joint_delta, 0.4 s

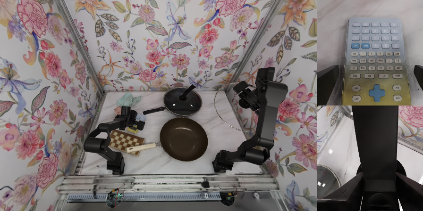R joints -19 74 106 -88 7 40, 235 -407 350, 49 -29 -82, -80 -53 -29, 28. L joints -8 84 33 -3 11 13, 324 227 31, 54 -27 -80, -42 -91 1, 86. Camera -225 61 880, 64 -1 -77, -1 -100 -1

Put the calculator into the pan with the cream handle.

R500500500500500500472 L499537478556499500500
